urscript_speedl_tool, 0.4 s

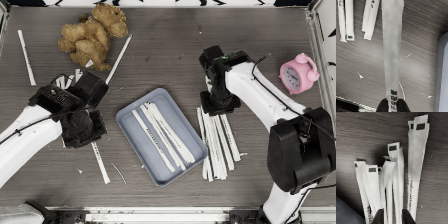R 148 784 264, 4 99 -11, 98 -2 18, 17. L -210 727 172, -4 100 -2, 92 4 40, 7. Camera 843, 0 95 32, 100 0 0

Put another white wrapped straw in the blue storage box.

speedl(in_tool([0.015, 0.016, 0.001, -0.10, 0.04, -0.01]), a=5) # right
rq_move(205) # right
speedl(in_tool([-0.061, 0.097, 0.017, -0.02, 0.01, -0.11]), a=5) # left
rq_move(237) # left
